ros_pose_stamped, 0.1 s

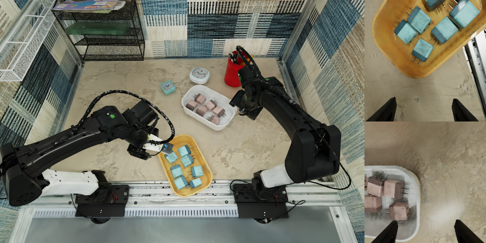R 304 -256 138, 33 -4 -94, -58 -80 -17, 67. L 135 103 153, 10 -29 -95, -91 36 -21, 67. Camera -184 -19 860, 52 1 -86, -1 -100 -2
right_pose: {position: {x: 0.3039, y: -0.2559, z: 0.1379}, orientation: {x: -0.933, y: 0.316, z: -0.165, w: 0.035}}
right_gripper: {position: 0.0669}
left_pose: {position: {x: 0.1353, y: 0.1031, z: 0.1530}, orientation: {x: 0.545, y: -0.824, z: 0.153, w: 0.039}}
left_gripper: {position: 0.0667}

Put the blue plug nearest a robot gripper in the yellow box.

right_pose: {position: {x: 0.2942, y: -0.2716, z: 0.1510}, orientation: {x: -0.937, y: 0.279, z: -0.192, w: 0.084}}
right_gripper: {position: 0.0673}
left_pose: {position: {x: 0.1705, y: 0.1485, z: 0.1505}, orientation: {x: 0.721, y: -0.662, z: 0.205, w: 0.001}}
left_gripper: {position: 0.0669}
